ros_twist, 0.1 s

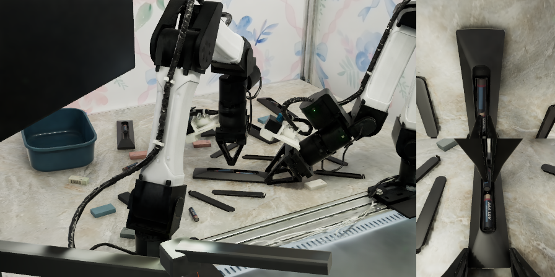R 180 -59 14, 46 64 -62, 81 -58 0, 43. L 233 13 46, 2 -3 -100, 81 -58 4, 0. Camera -829 658 639, 80 -44 -40, -48 -88 1

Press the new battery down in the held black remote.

right_twist: {linear: {x: 0.000, y: 0.000, z: 0.000}, angular: {x: 0.00, y: 0.00, z: 0.00}}
right_gripper: {position: 0.033}
left_twist: {linear: {x: 0.000, y: 0.006, z: -0.066}, angular: {x: 0.16, y: 0.09, z: -0.01}}
left_gripper: {position: 0.000}
